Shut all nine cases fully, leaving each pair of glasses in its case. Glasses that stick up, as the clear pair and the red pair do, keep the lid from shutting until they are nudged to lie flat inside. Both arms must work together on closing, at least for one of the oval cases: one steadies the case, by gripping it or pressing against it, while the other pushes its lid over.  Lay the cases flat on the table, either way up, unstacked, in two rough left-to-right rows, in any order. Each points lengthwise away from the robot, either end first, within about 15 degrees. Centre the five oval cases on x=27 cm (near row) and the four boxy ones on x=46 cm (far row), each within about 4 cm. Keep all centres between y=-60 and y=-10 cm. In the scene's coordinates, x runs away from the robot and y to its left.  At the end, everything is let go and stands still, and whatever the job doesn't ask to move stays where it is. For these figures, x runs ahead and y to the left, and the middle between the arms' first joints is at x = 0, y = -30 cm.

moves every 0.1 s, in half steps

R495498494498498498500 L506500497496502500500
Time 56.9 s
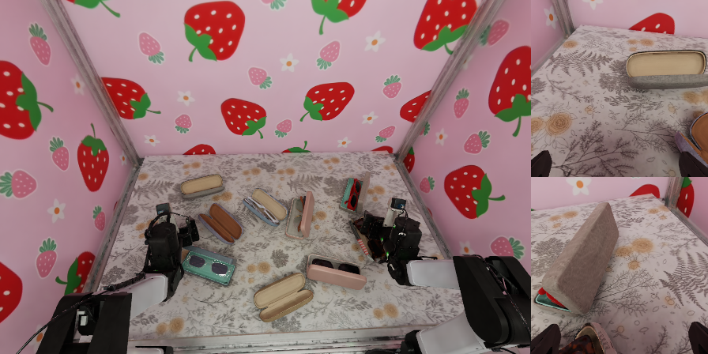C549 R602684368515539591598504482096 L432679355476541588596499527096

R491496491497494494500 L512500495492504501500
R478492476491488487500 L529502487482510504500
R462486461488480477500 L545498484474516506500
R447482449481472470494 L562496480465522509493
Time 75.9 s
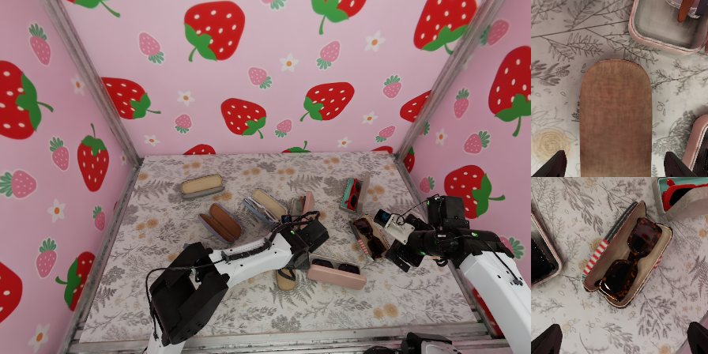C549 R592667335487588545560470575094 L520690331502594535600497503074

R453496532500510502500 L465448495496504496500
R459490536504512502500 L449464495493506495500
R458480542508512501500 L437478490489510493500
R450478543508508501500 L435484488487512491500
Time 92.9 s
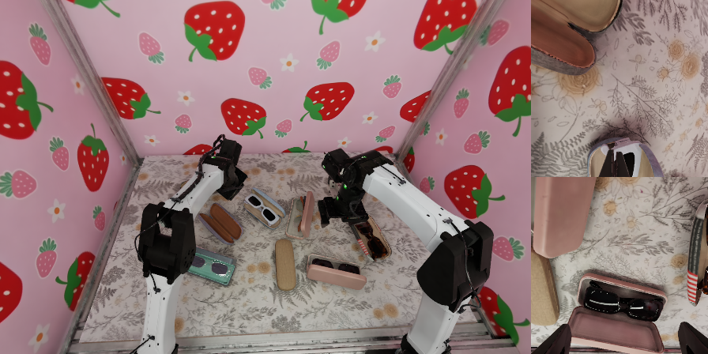C549 R556667349499600502600501509080 L479684392511590542561460569002

R431504581525462512500 L530568515
R423504585527458512490 L529552509
R422504588529456509490 L526540504500500500500
R422504589531456509488 L522526494
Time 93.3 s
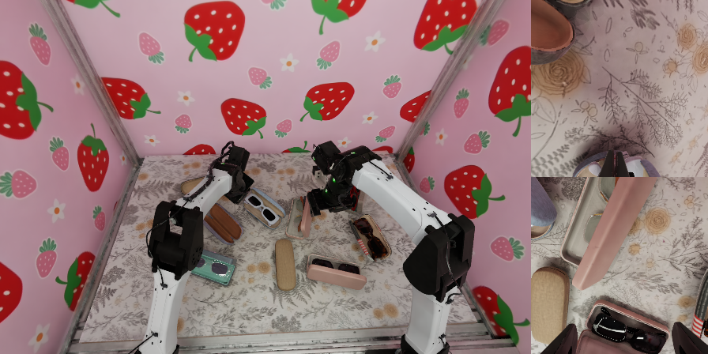C549 R547667359494599512596503526070 L484691393513590542561460568002

R422504589533456509493 L519520484
R422508589533458507490 L518520476
R420510592535458505493 L515520468
R420514592537458505492 L514510473
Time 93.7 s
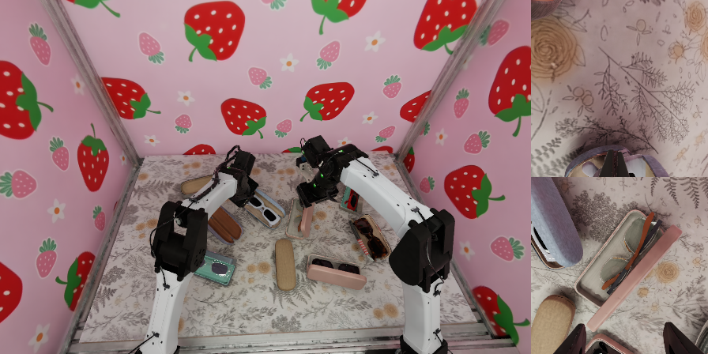C549 R538669370488596524590501544057 L488695391512590541562461568002

R420518590538458503495 L510500477
R420518592538458503494 L503486484
R416516596540458502500 L497478486
R414514596543458504494 L488462481
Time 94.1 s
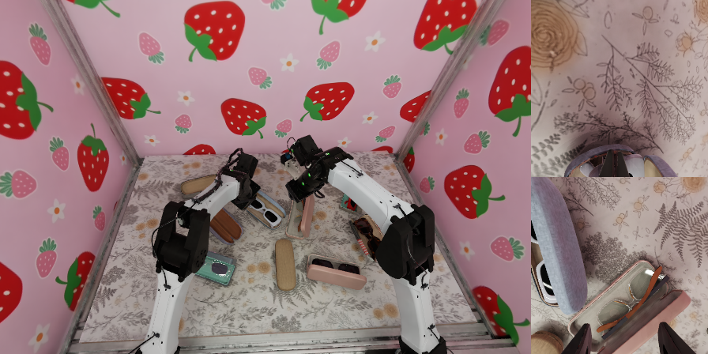C549 R529673381483592534580493559050 L489696390512591541562461569002

R416514594542460502500 L482446476
R427508581536466503491 L475428466
R436502568530472503493 L472420460
R449498553526478504500 L474426460
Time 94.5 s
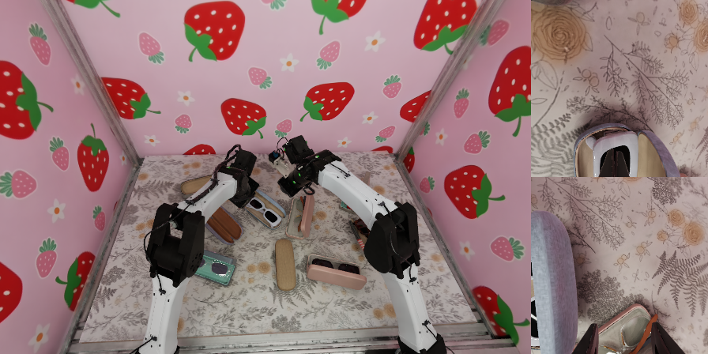C549 R522675390478588543571485569040 L488688387512590542561460568002

R457496540520482504500 L477446464
R463496532516486505500 L479462466
R466500525512488505500 L479472464
R468502523511490505500 L479472466
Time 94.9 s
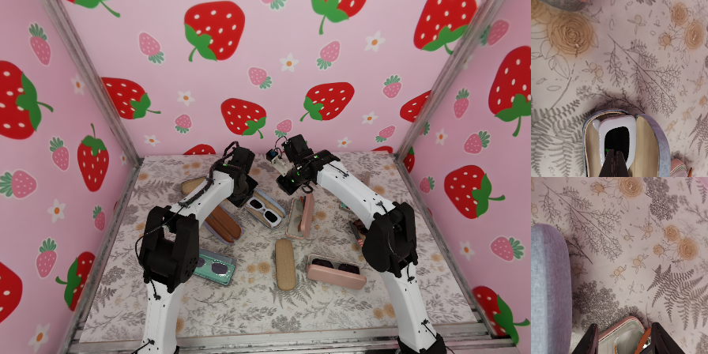C549 R520675393476586545568482571040 L487684384512590542561460568002

R470502521511492505500 L479468468
R470502521511492505500 L481464472
R470502519509492505500 L481466472
R469504517509492505500 L482472478
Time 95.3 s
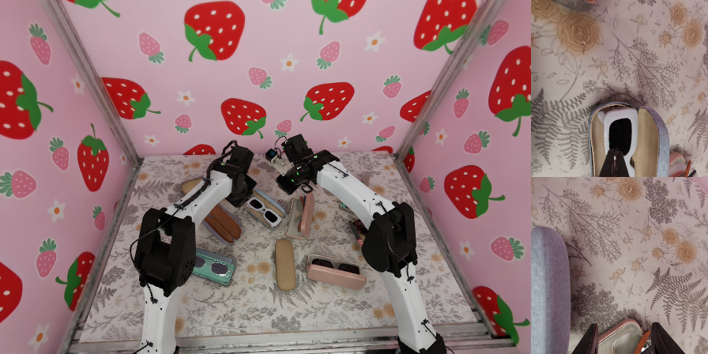C549 R520675393475585546567481571040 L486681382512590542561460568002

R471504517509494505500 L482476478
R471504517507494505500 L482476478
R471504515507494505500 L484478477
R473504515507494505500 L484478479
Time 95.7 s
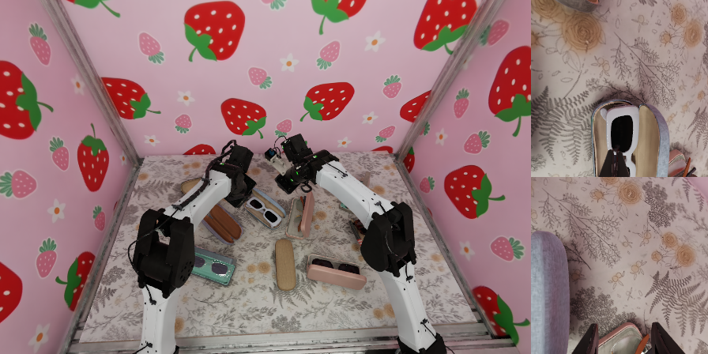C549 R519674394475585547567480571040 L486680382512590541561460568002

R477504510506494503500 L484480481
R483500508504496504500 L486482483
R490498505 L486484483
R496496504 L489484487
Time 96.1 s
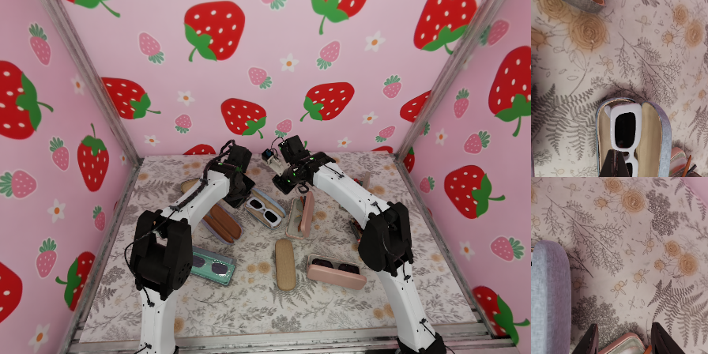C549 R516676395473583548566479572040 L485679380512590541561461569002

L491490493
L498498496
L500504498
L502506498
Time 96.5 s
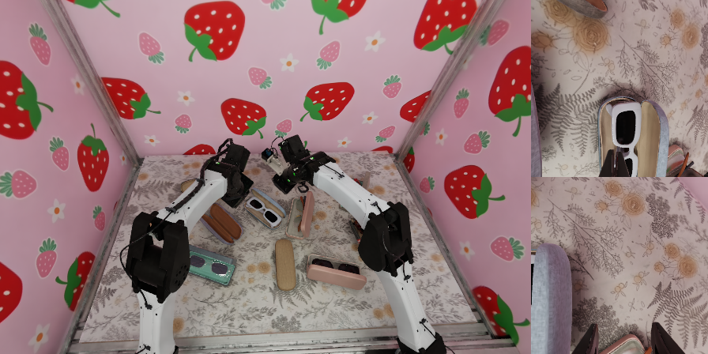C549 R516675396472583549566479572040 L484677380512590542561460568002

L502506500
L502504500
L502504500
L502504500
L502504500
L502504500
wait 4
R500508498 L500500496502504500500
R500516498 L497498492502508500500
R497534490500498500500 L494490480504520498500
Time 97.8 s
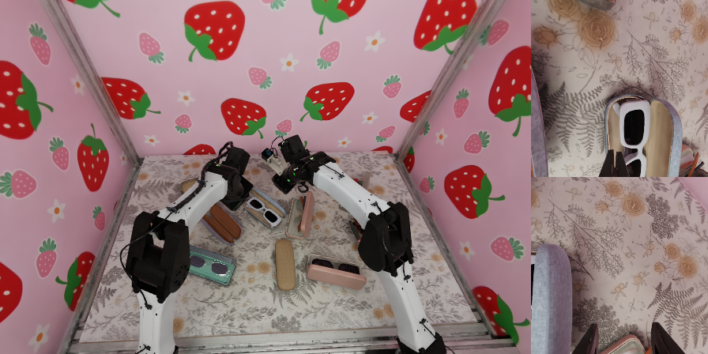C549 R516676396472583549566479572040 L484680377512591539564463568002

R493552485 L491470473507530493500
R483556471500496500500 L489452463513542491500
R467530465504496504500 L488442461515550489500
R448500459509496505500 L494444456515556489500
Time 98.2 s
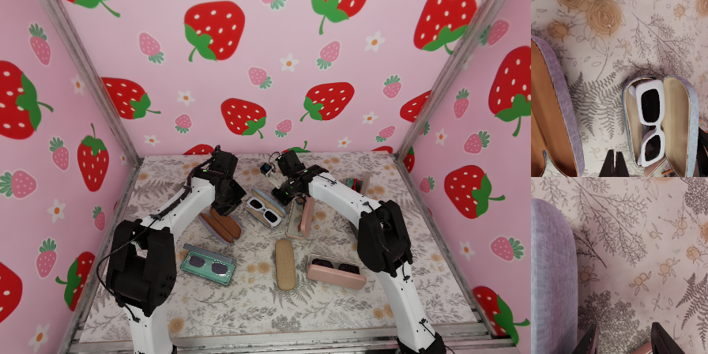C549 R515690391475586543564481575040 L480677370522590537573460555002

R439478453511498507500 L496452454515560489500
R441466453507502511506 L497464448515562489500
R450464454501504514506 L497470444515562489500
R458472458488506517510 L497472442519562488500
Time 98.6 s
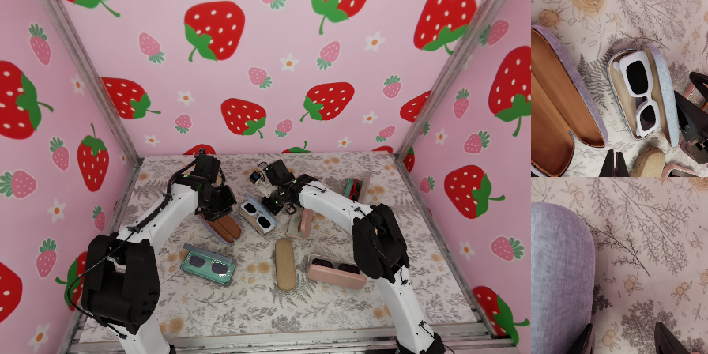C549 R506692384472586543563483576047 L477673362536588532583454532002

R466480459480506520507 L499474442521562486500
R475480468481504516500 L504478459519546488500
R477484472483502514529 L505478465519542488496
R482490474485500511529 L505480469519538488500
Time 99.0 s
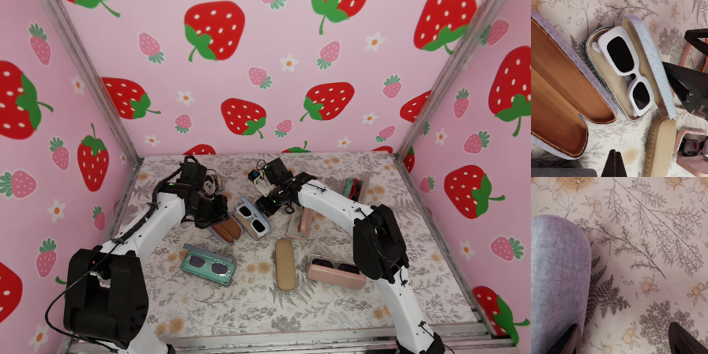C549 R503689381466586538566493575073 L475673354547584528585449511000

R484500473485500509515 L503482468519536488500
R490506475484500505500 L502480478517530490500
R492504481488500503500 L505478484517526490500
R493506485492500503500 L507480485515522491500
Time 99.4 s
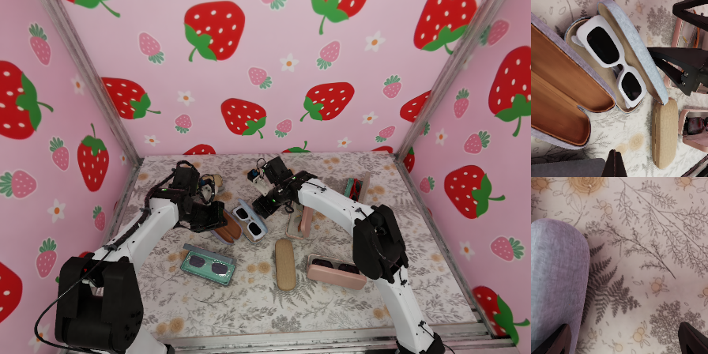C549 R502689380464587534566498575080 L474672350553581526584446497000

R495508484492500501500 L504484482513520491500
R497508486494500501500 L502482482513520491500
R497508486 L503480486513518491500
R497508488 L505482488511516491500
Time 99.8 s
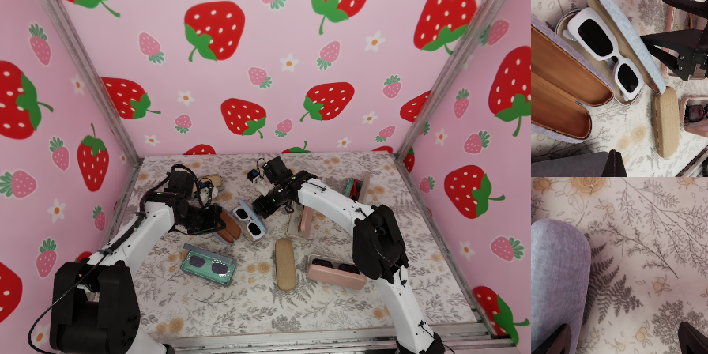C549 R502689379463587534566499575080 L474672347556579525582445488000

R497508488 L505482488509514491500
R499508490 L507484489507510493500
R499508492 L505484493505508493500
R499508492 L506484495505506493500
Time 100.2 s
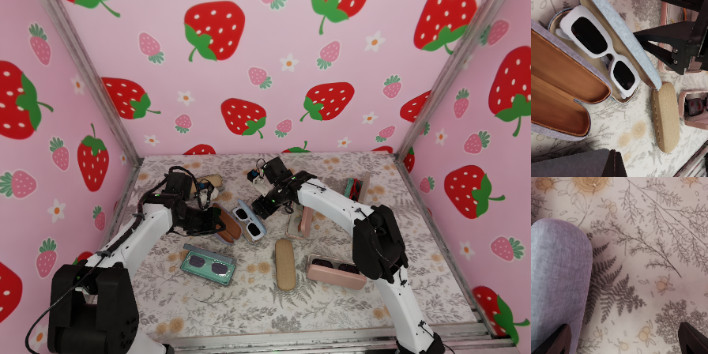C549 R501689379463587533566500575080 L474672346558578524581444484000

R501506494 L506484497505504493500
R502506496 L506486497503502494500
R502504498 L506486497504502496500
L506486499
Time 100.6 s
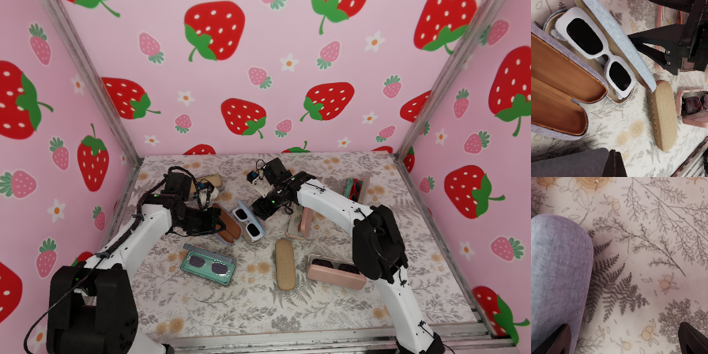C549 R501689378463587532566500575080 L474671346560577524580443483000

L504490500
L502494500
hold
hold
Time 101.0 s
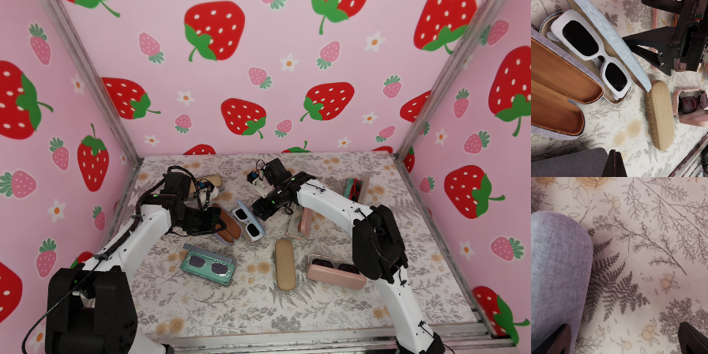C549 R502690378463588532566500575080 L474670346561576525580442482000

hold
R502496502504504498500 L494498499
R504492502506506495500 L488498495
R508484501513516493500 L468496485
R512470505521522490500 L453494474
R519446506529530487500 L440496461
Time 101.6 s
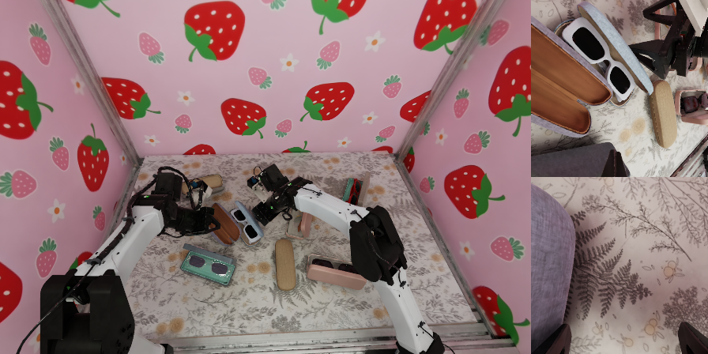C549 R504695375472590534570494571080 L469668345560575527580443482000

R517410512537532489500 L435498452
R515376513539528492500 L443504453496506498500
R517362510537526493500 L456506456496506498500
R513374491532520493509 L479508466494508499500
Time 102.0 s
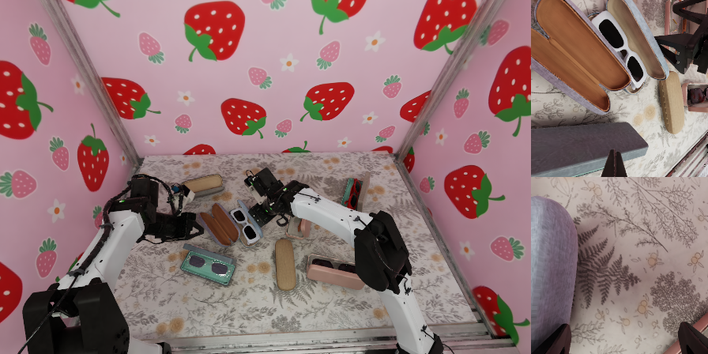C549 R504686373482586547575481563083 L458668340560575528580443483000

R510390473525514492509 L496508476494508499500
R494414456522510494509 L505504486496506498500
R485434443520508494505 L505504489
R480460438518508494505 L503504494
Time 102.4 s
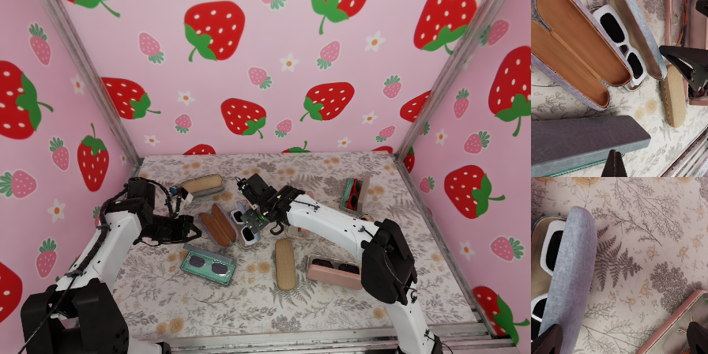C549 R500679364487584553574472561094 L457668338560575527580443481000

R481476442515508493500 L503504494
R493474467514510497500 L503504494
R498470482516512499500 L502504496
R501472492516512499500 L502504498
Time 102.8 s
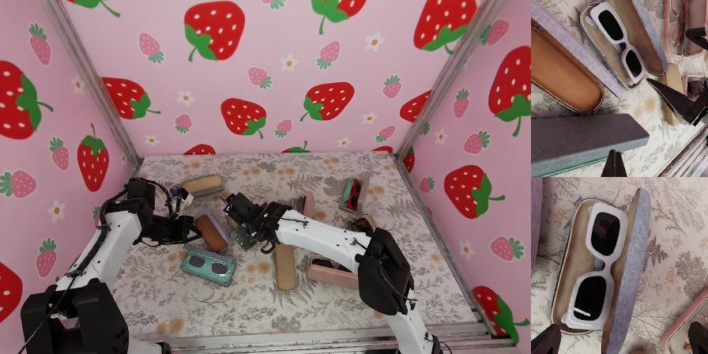C549 R495681354490583555572468561096 L458668338561575526580442481000

R501474492516512499500 L502504498
R497474490514510499500
R501478494512508499500
R506482499512508499500
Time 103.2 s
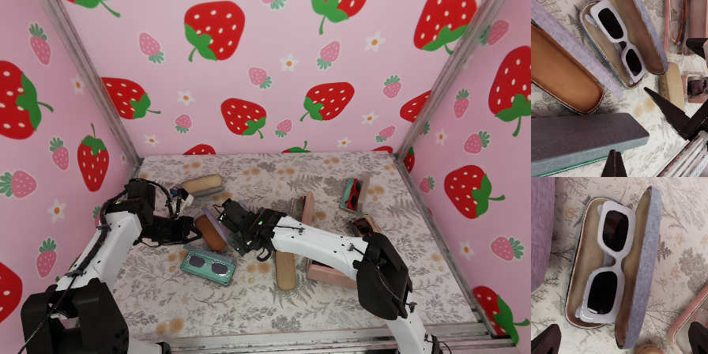C549 R493681351491582557573466560096 L458668337561575525579442481000

R509484505510508499500
R504482504512508499500
R500480502512508501500
R498482500512506499500
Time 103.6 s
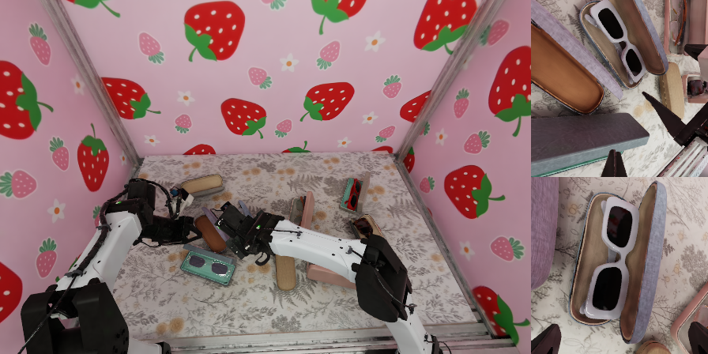C549 R492681349492581558573465559096 L458668337561575525579442481000

R502484504510506499500
R507486509510508499500
R509486515508508499500
R510486517508508499500
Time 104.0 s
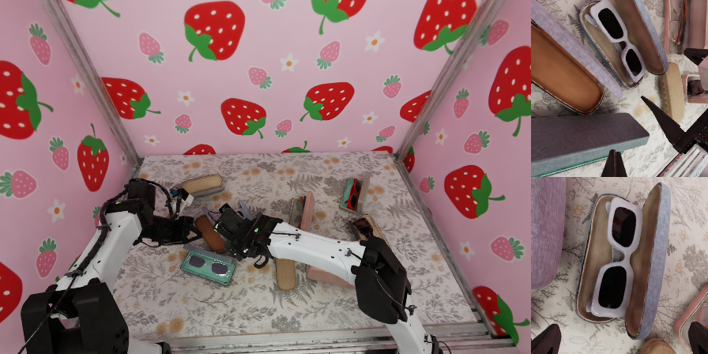C549 R492681347492580559573464558096 L458668337561575525579442481000

R509486515508506497500
R509486515508506499500
R507488513506506499500
R505488512506504499500
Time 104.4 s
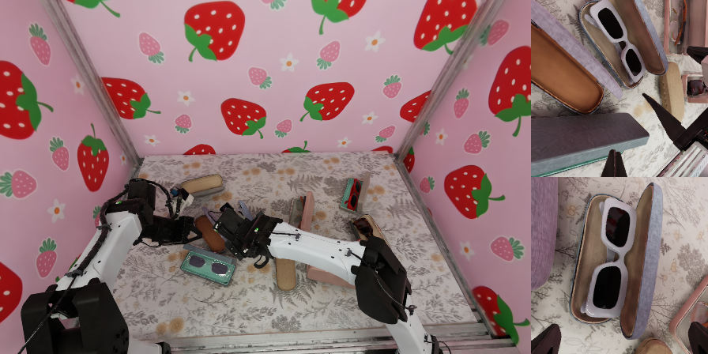C549 R493681348494579560574463557096 L458668337561575525579442481000

R503490510
R501492508
R499492506
R496494504
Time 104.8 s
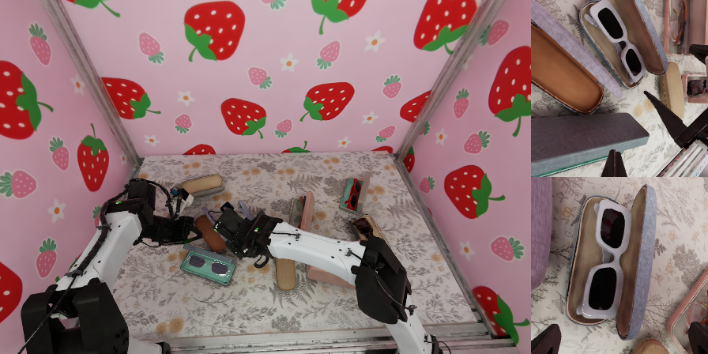C549 R493680349495578562574461555096 L458668337561575525579442481000

R496496502
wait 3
R498504500496500504500 L494500497
R498508502495502507500 L489500495
R496518504487508515500 L481500490
R495528507480514524500 L476500484
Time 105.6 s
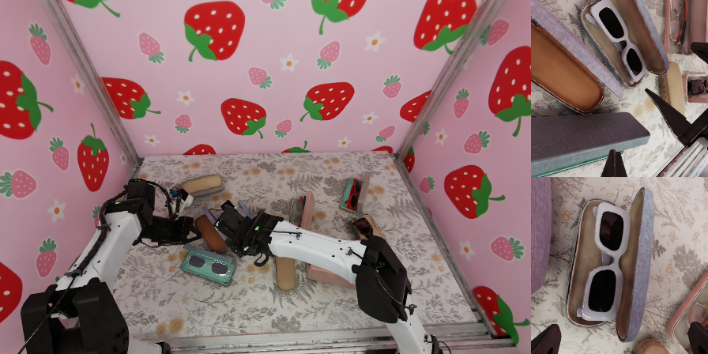C549 R493680349494579561575463555096 L458668337561575525579442482000

R491540509473518533500 L476500484
R487550509467520539500 L482500484
R483558510467518539500 L493498487
R482564506467514539500 L495498490
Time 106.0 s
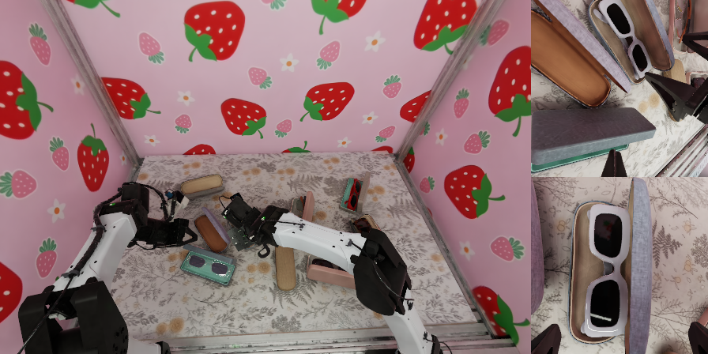C549 R493685354487584552586484548096 L455669336561576525580442482000

R482574504471508533500 L497496492
R482578502475504530500 L497494494
R478570502482500524500 L495494494
R476560502488498519500 L495494494
